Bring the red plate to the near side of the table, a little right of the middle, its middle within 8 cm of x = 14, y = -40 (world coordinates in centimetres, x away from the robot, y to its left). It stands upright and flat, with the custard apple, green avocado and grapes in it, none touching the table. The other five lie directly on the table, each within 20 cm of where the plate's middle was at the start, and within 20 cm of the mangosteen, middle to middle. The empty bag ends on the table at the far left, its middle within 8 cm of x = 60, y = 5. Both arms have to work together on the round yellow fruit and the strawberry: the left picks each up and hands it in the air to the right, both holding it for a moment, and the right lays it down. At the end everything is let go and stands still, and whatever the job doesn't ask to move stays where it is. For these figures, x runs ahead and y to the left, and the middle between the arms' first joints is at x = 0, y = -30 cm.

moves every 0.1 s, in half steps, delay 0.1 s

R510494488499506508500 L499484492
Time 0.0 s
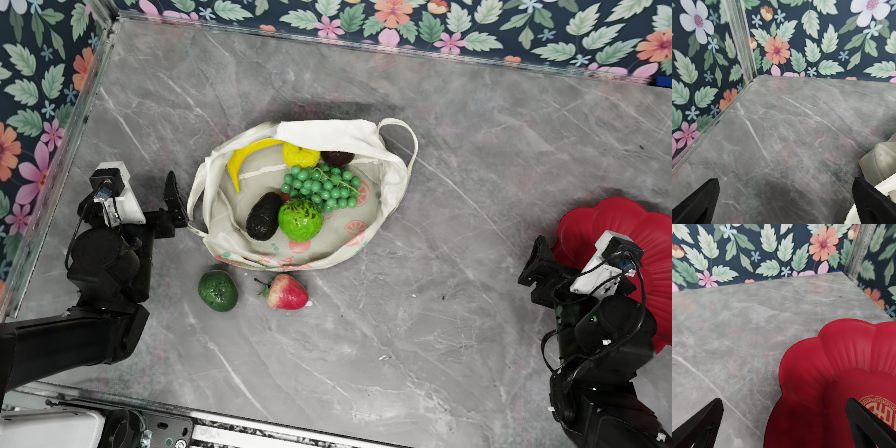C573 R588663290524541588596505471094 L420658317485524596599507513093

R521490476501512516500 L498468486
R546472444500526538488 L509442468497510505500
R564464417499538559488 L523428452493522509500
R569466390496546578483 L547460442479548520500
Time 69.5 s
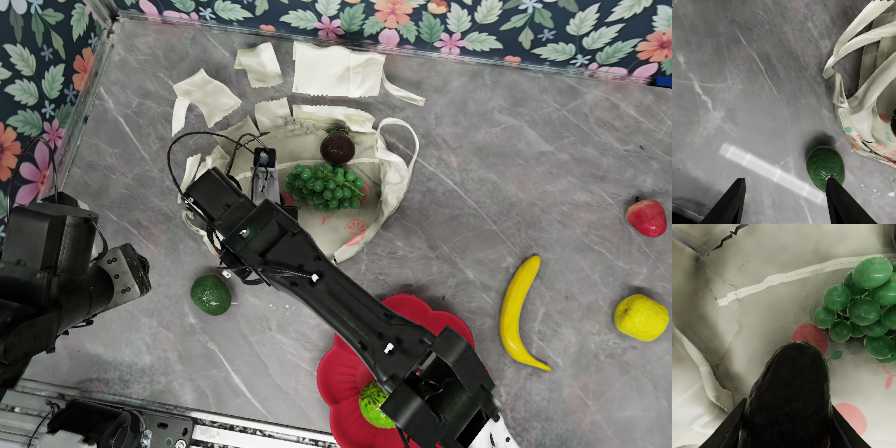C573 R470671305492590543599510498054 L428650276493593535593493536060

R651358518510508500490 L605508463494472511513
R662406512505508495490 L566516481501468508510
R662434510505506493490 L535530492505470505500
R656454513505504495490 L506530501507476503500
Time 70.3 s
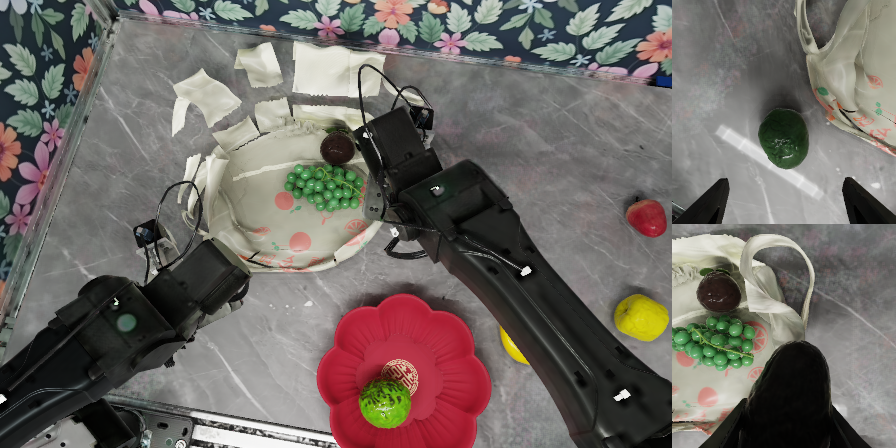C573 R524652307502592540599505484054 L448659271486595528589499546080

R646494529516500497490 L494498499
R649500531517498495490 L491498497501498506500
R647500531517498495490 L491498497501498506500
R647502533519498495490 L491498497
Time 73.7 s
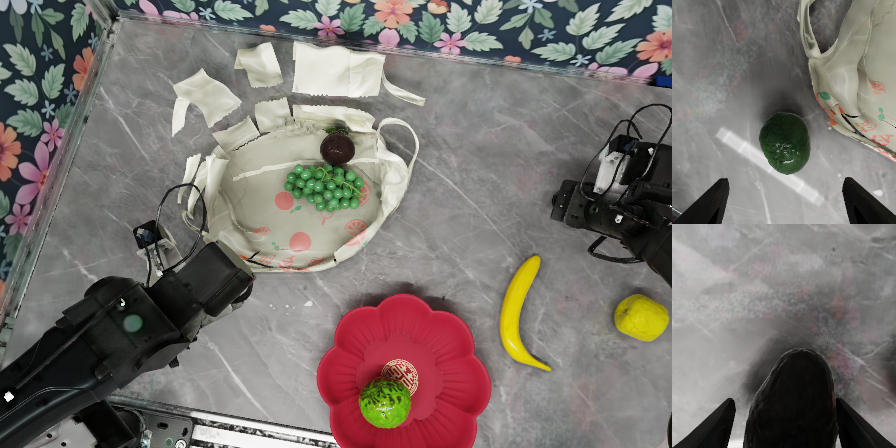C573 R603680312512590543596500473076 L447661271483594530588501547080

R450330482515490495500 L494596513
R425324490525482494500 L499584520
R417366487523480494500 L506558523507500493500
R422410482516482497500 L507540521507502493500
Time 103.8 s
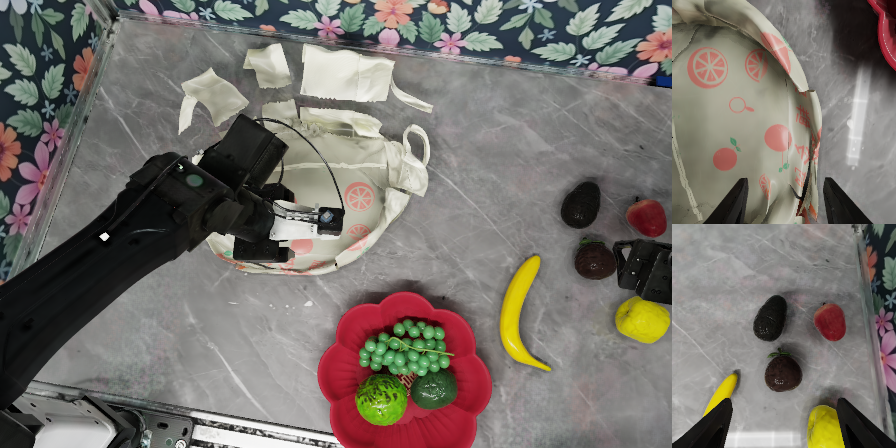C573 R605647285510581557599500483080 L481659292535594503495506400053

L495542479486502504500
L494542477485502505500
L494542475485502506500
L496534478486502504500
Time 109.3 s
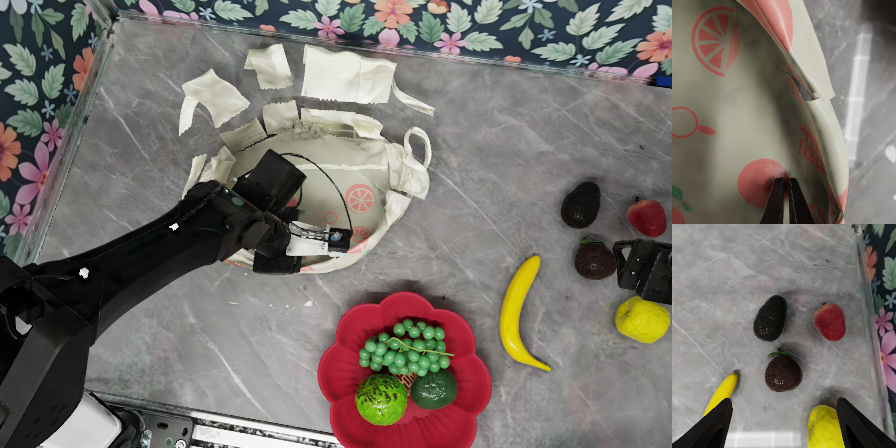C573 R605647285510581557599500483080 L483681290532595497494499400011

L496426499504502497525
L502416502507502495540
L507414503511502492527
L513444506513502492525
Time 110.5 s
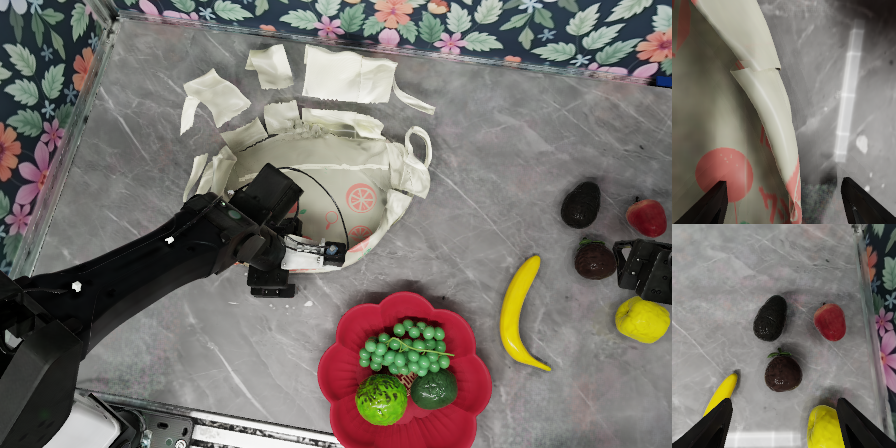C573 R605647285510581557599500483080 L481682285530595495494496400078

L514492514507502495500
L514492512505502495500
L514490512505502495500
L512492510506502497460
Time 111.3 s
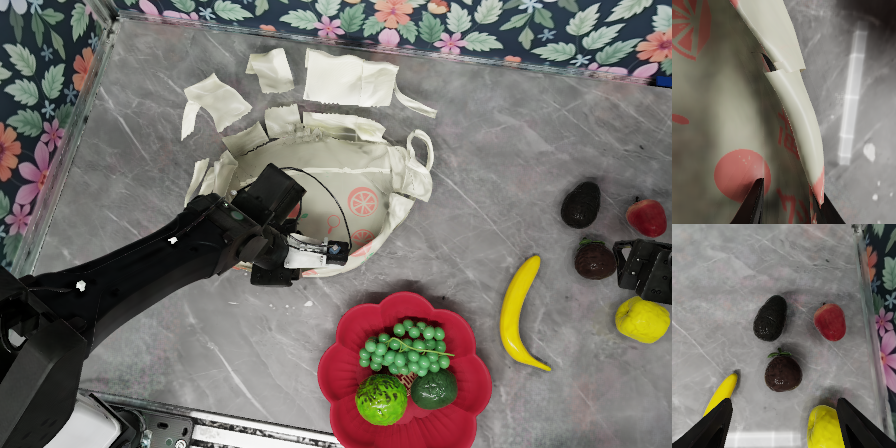C573 R605647285510581557599500483080 L482682286532595496493498400019

L505490505502500498494
L503492506
L503494504
hold
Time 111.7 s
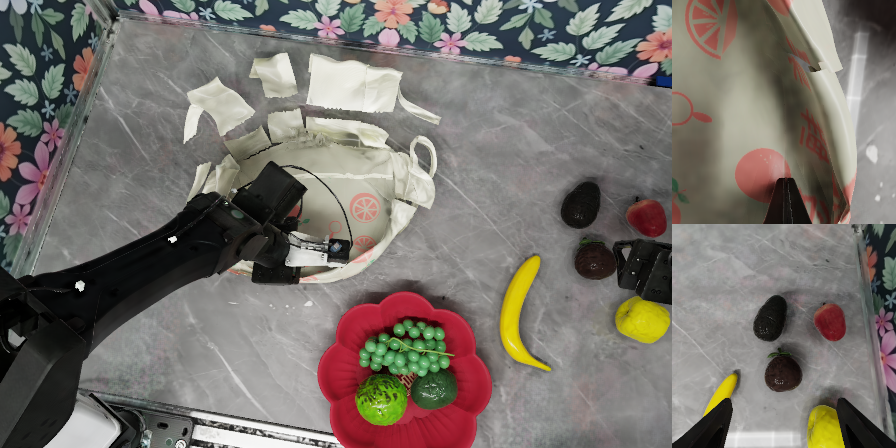C573 R605647285510581557599500483080 L483682287532595497493499400002

hold
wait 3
L491486508
L484474515
L462448539
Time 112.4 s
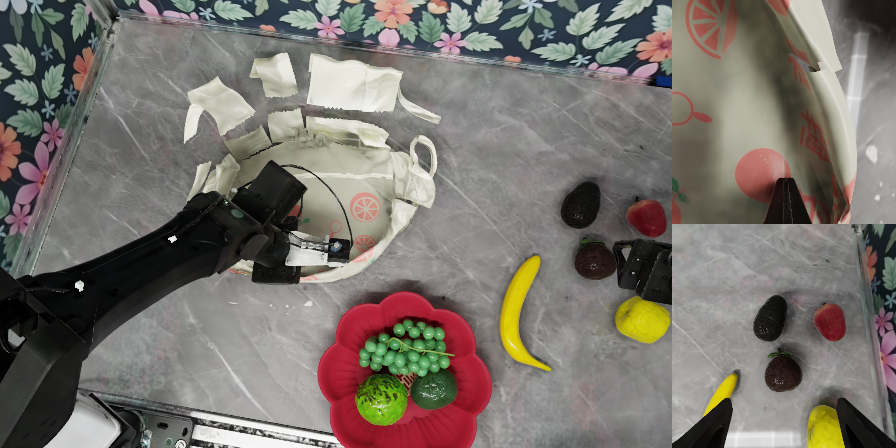C573 R605647285510581557599500483080 L483681287532595497493499400002

L439428559
L405436578500498500499
L384456582
L368484576494502503499
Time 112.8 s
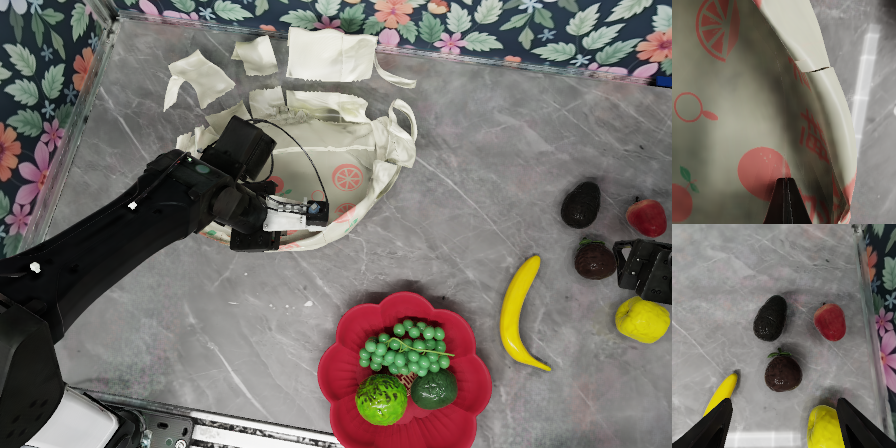C573 R605647285510581557599500483080 L473671300533594502498503400002

L368502574492504501499
L372516571490504502499
L376516571490506500499
L383510567490506500499
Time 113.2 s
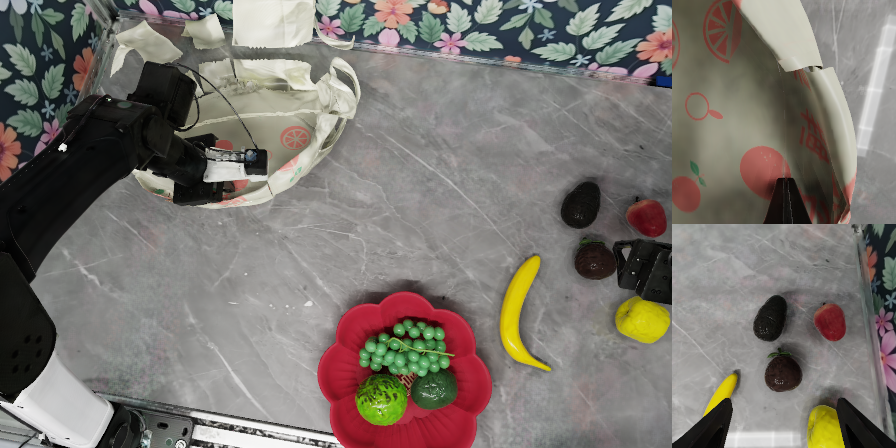C573 R605647285510581557599500483080 L451669318532594505503504400002

L391508564490506500499
L412522545489506498499
L431538527488506498499
L465558499487506496499
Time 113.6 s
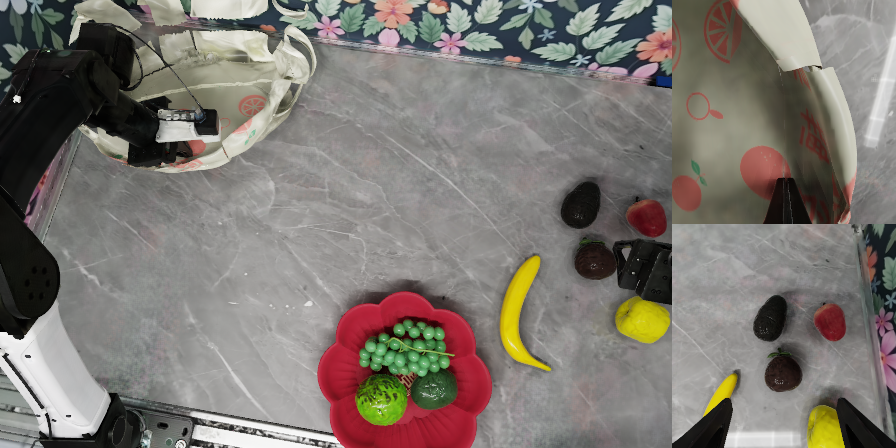C573 R605647285510581557599500483080 L433669333531595507504505400002

L490568487487506496499
L503558483489504496499
L506552485491504495499
L504542485493502495499
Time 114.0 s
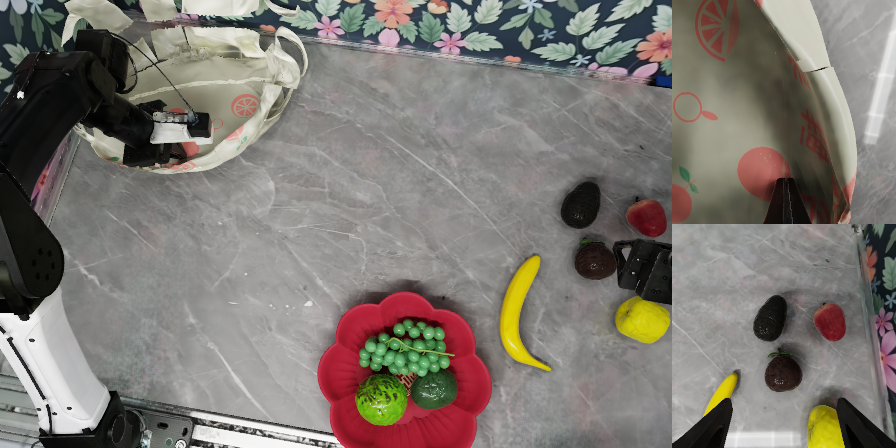C573 R605647285510581557599500483080 L429676334531595504503503400002

L503534483493502497499
L503528483491502497499
L503524483491502497499
L503522483491502497540
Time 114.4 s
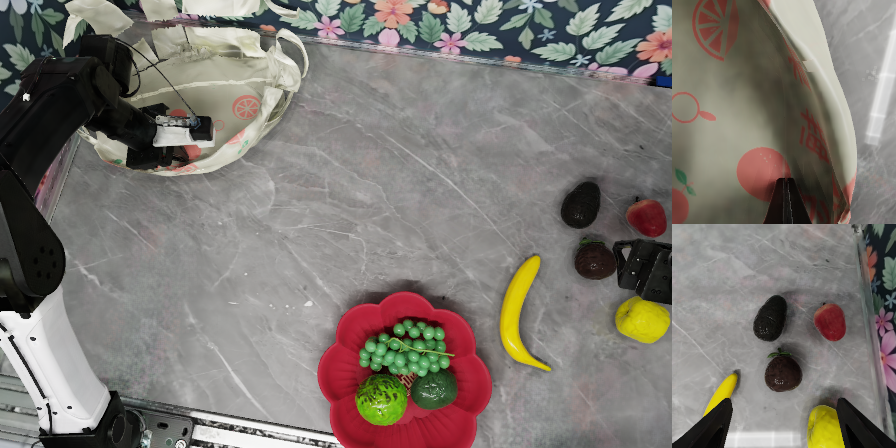C573 R605647285510581557599500483080 L429678334532595504502503400002

L503522483491502497540
L503520483491500497530
L504518485493500497505
L503510491
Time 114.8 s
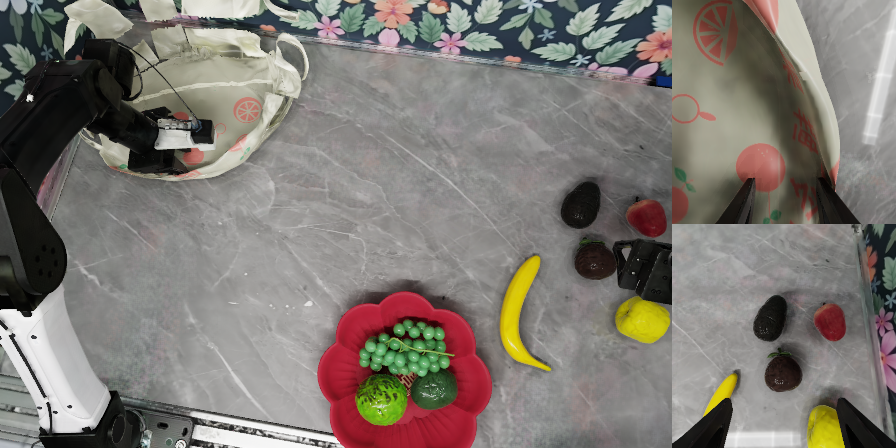C573 R605647285510581557599500483080 L430680332532595501502501400044

hold
hold
hold
hold
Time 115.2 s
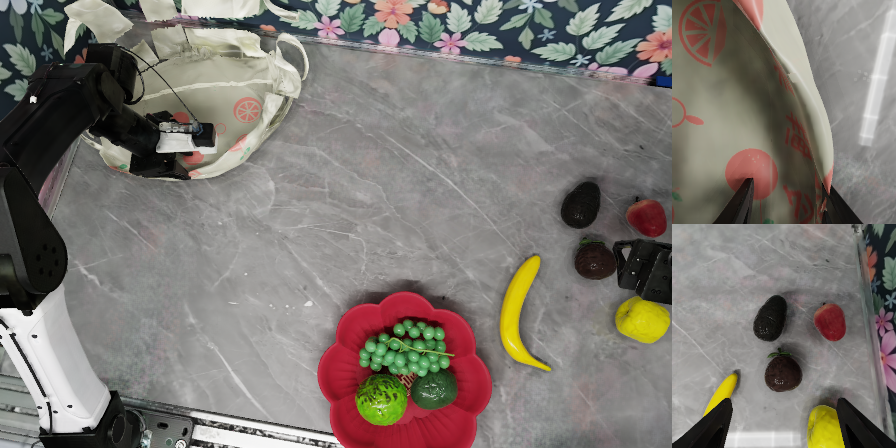C573 R605647285510581557599500483080 L430680332533594500502500400045

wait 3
L496480501
L492462501
L485414492
L477368485
L478360449502500500529
L482362412502500500529
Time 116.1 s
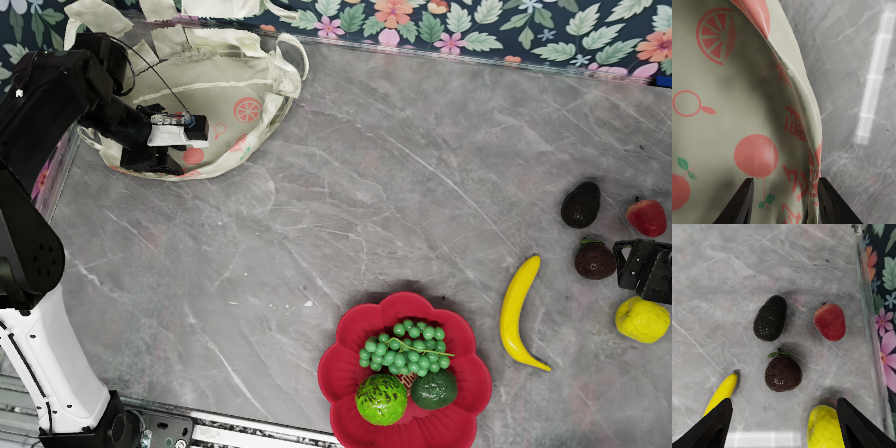C573 R605647285510581557599500483080 L429676332533594499502498400045

L491388394502502500530
L494416400500502500516
L497448430500502500514
L496466450498500500506
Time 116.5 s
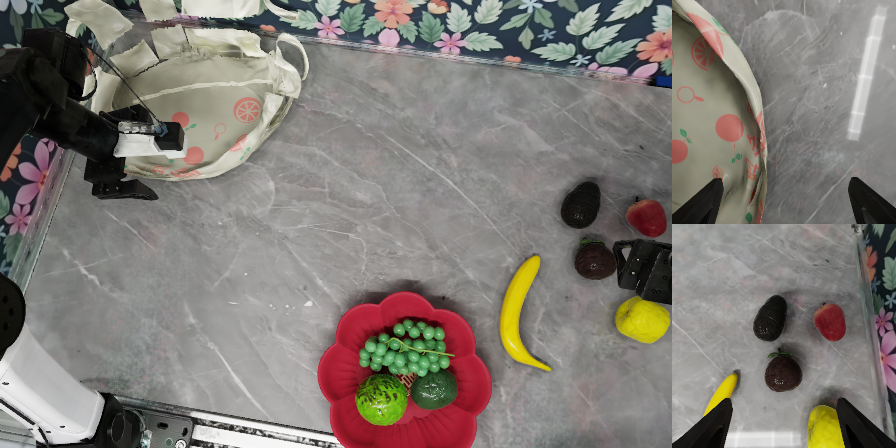C573 R605647285510581557599500483080 L426658318533594500501500400089

L496476472
L497476482
L496474486
L496474488
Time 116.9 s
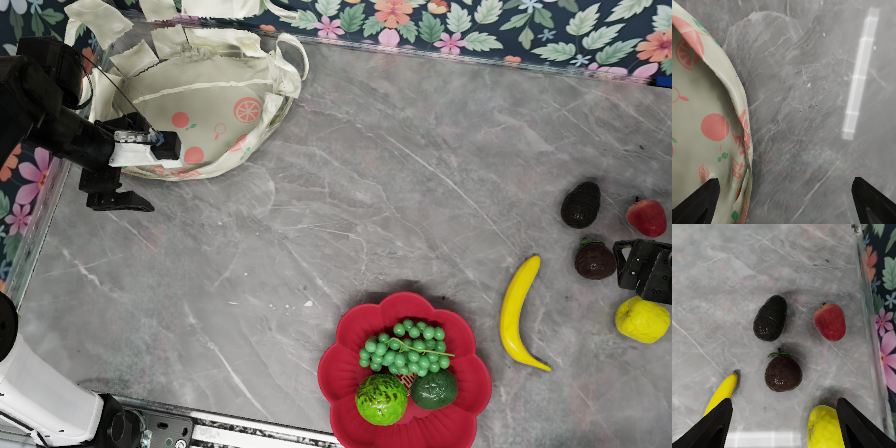C573 R605647285510581557599500483080 L426657315533594498501498400093

L498474488
L498476488
L498478490
L499486492
L497496496
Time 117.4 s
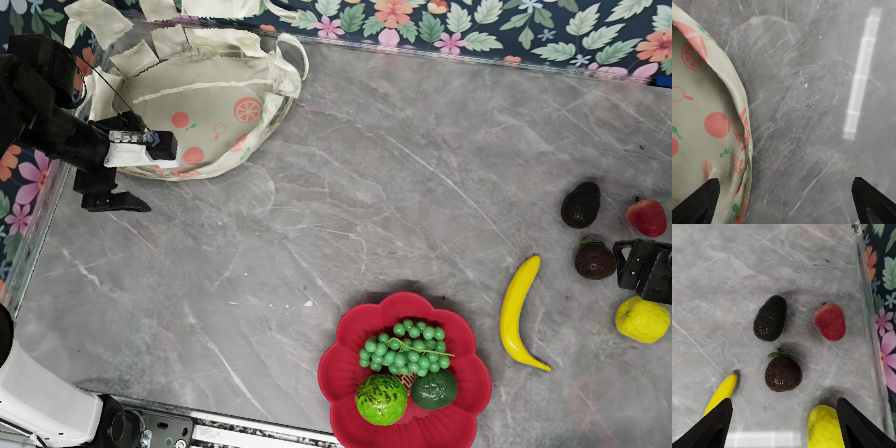C573 R605647285510581557599500483080 L426654314533594500501499400093

hold
hold
hold
hold
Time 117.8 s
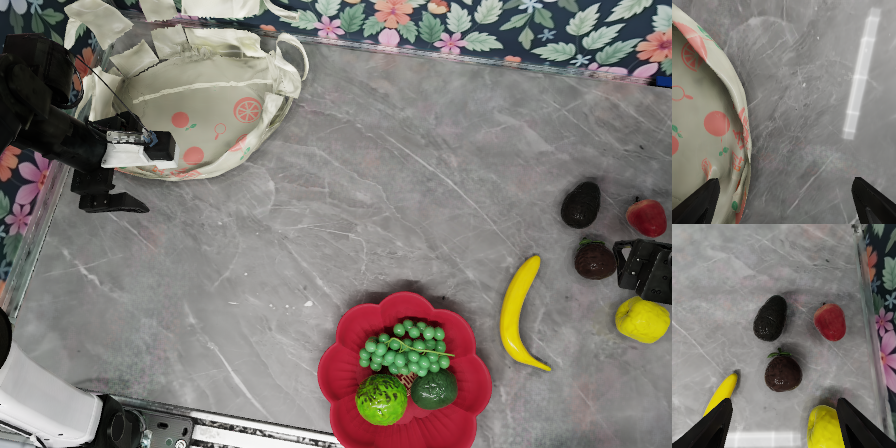C573 R605647285510581557599500483080 L426654313533594500501499400093

hold
hold
hold
hold
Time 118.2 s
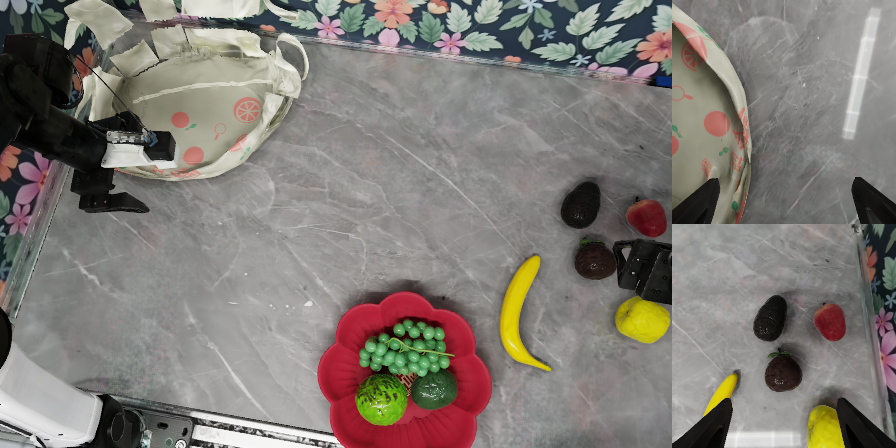C573 R605647285510581557599500483080 L426654313533594500501499400093

hold
hold
hold
hold
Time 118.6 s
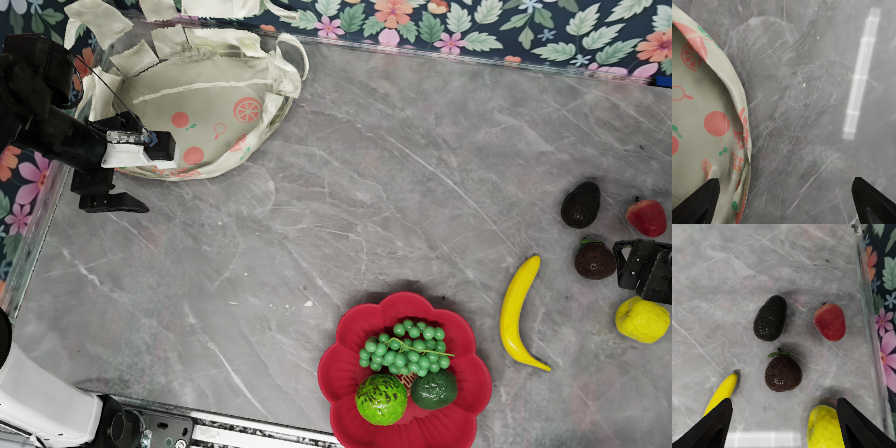C573 R605647285510581557599500483080 L426654313533594500501499400093

hold
hold
hold
hold
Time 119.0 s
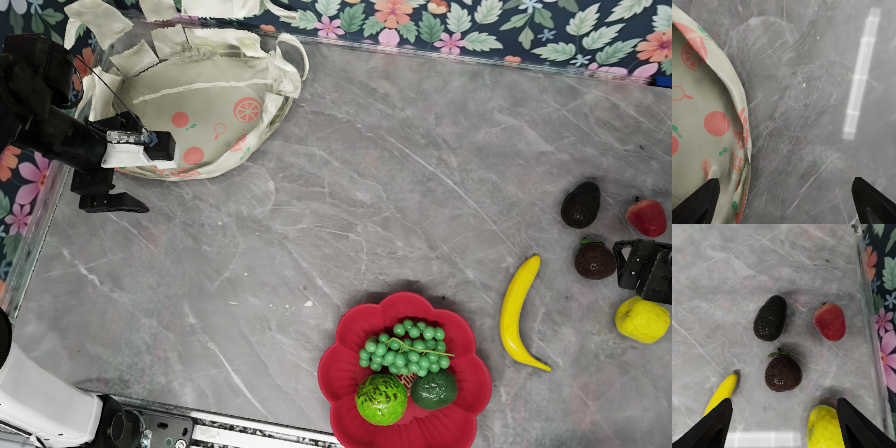C573 R605647285510581557599500483080 L426654313533594500501499400093

done
